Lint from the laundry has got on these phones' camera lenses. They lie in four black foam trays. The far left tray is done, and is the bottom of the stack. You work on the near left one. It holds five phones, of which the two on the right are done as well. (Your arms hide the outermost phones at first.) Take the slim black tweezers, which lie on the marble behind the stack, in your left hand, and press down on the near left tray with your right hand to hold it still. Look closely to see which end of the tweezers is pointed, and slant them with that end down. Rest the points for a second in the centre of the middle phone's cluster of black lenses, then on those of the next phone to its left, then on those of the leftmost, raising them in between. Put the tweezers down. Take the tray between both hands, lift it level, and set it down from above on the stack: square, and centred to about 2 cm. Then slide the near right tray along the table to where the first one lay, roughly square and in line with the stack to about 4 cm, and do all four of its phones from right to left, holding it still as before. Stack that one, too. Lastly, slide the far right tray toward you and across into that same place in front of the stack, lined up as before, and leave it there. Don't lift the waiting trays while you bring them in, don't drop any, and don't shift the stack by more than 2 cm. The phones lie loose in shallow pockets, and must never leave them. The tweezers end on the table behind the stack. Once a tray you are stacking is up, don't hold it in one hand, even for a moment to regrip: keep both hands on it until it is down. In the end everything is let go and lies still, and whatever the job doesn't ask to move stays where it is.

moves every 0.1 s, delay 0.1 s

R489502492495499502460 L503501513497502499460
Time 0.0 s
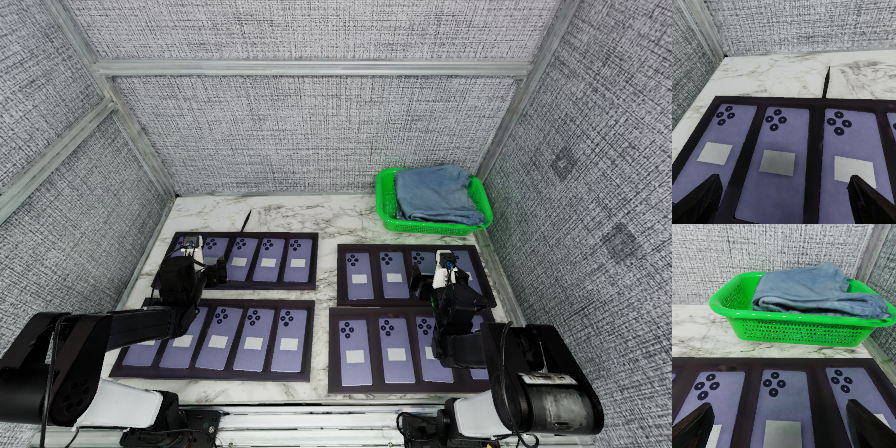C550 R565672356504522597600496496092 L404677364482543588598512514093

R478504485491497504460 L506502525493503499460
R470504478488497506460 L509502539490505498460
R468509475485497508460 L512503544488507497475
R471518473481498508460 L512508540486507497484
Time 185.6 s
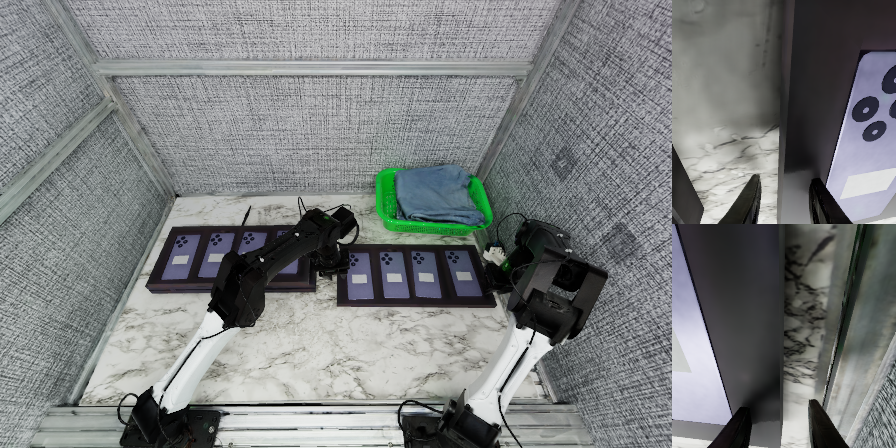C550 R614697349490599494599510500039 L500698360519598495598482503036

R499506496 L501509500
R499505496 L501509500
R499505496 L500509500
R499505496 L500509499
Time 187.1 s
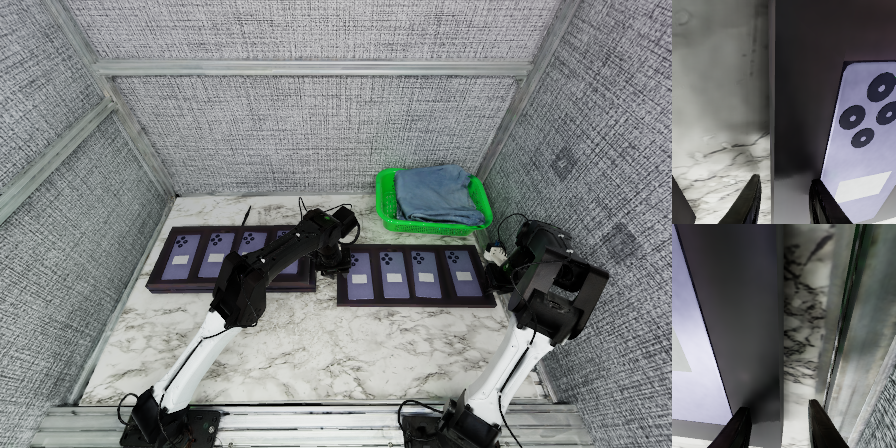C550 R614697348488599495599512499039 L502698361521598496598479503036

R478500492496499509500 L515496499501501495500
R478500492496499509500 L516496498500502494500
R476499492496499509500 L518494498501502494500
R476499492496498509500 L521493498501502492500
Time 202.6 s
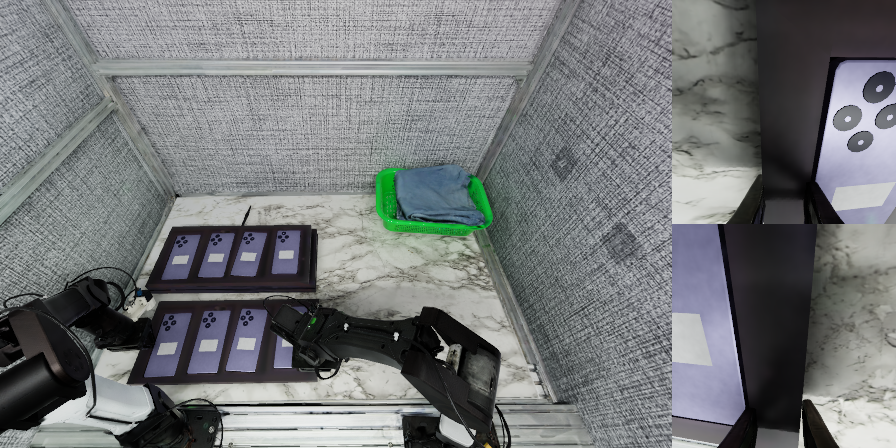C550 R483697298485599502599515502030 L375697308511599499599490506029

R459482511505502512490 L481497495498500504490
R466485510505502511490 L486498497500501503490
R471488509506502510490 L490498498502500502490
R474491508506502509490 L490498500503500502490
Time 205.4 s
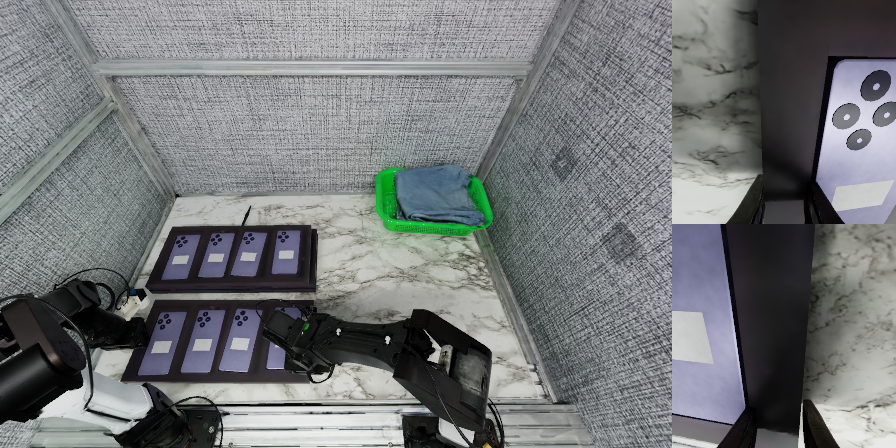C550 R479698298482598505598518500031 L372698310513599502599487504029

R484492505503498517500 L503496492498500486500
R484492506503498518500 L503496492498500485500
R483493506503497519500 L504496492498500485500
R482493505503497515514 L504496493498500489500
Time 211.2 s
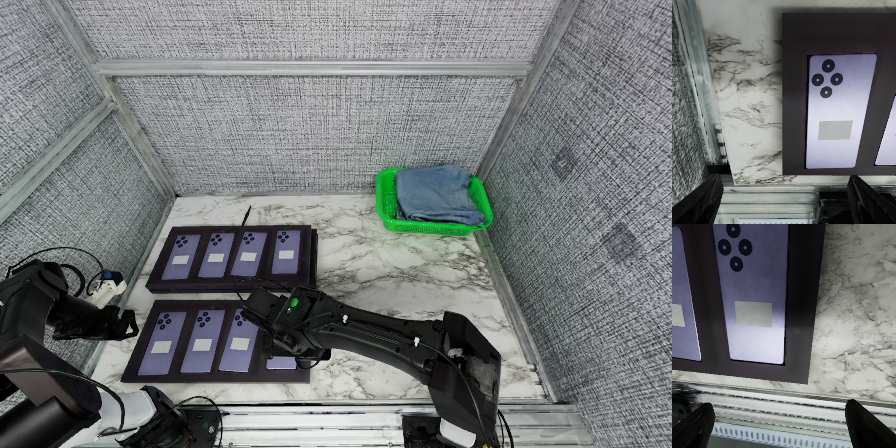C550 R477674300488599507599512502091 L369674309500600508600500500092

R510499498500502487500 L502506498497498499500
R510503497500501489500 L502505498497498499500
R509506498500501491500 L502505498
R509507499500501492500 L502504498
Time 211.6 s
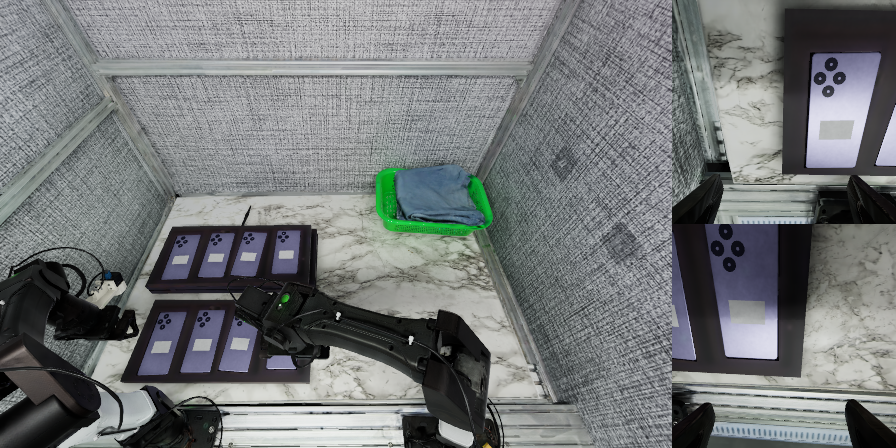C550 R477672300494600507600506501091 L369675309499600507600500501092

R507507499500501493500 L502502499
R505507500500501494500 L502502499
R504507500500501494500
R503506500500501495500
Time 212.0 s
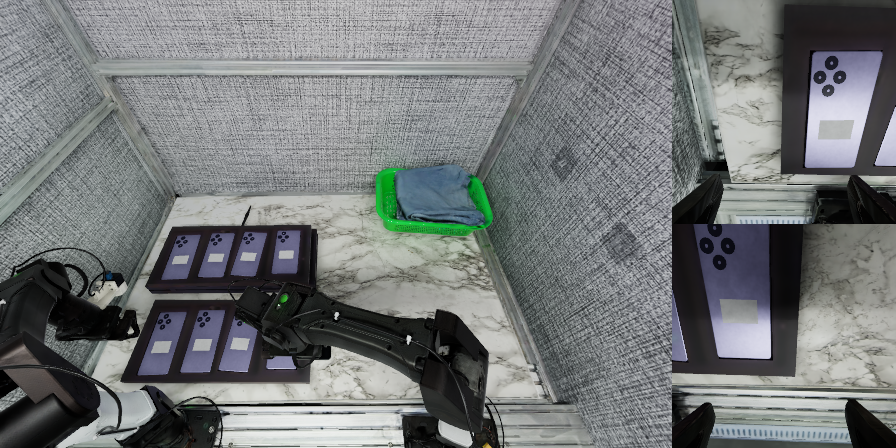C550 R478673299497600507600503501091 L369675308500600506600500502092

R503503499
hold
hold
hold
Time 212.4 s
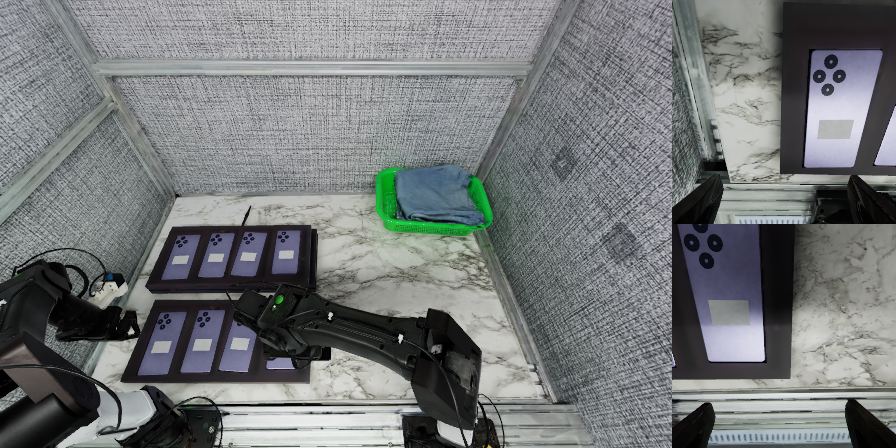C550 R479674299501600507600499500091 L369675308500600505600500502092

hold
hold
hold
hold
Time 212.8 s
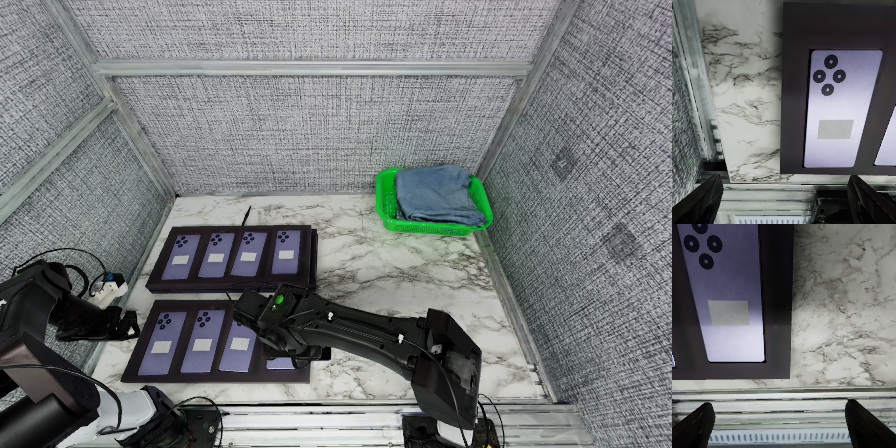C550 R479674299501600507600499500091 L369675308500600505600500502092

hold
hold
hold
hold
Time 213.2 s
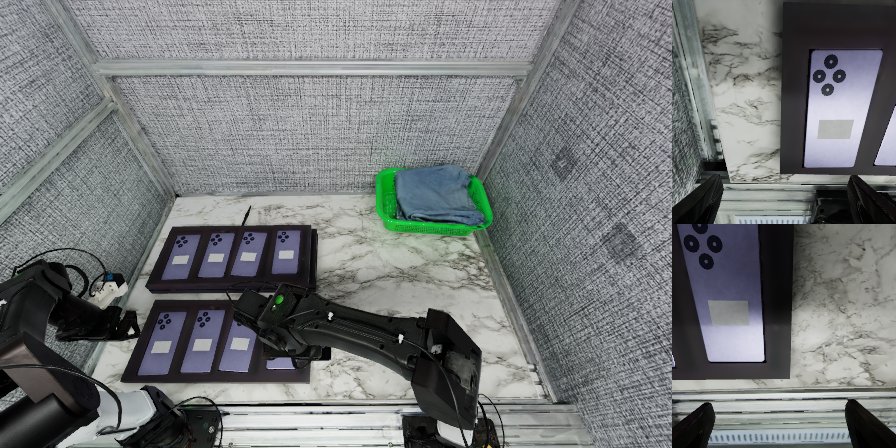C550 R479674299501600507600499500091 L369675308500600505600500502092

hold
hold
hold
hold
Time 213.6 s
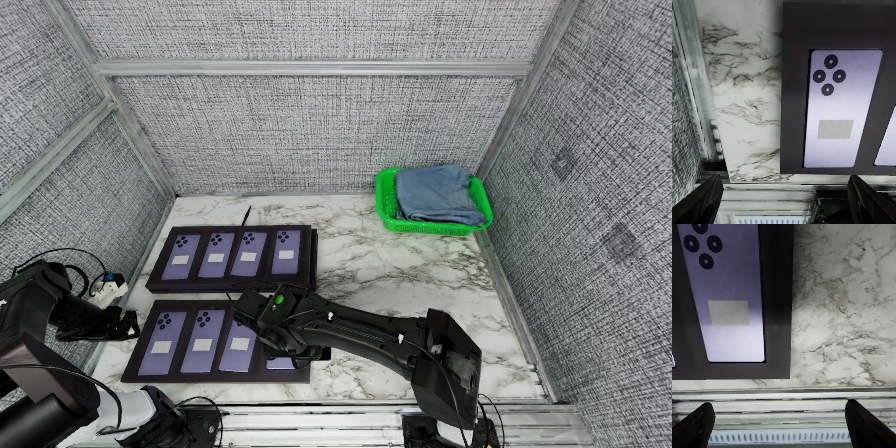C550 R479674299501600507600499500091 L369675308500600505600500502092

done
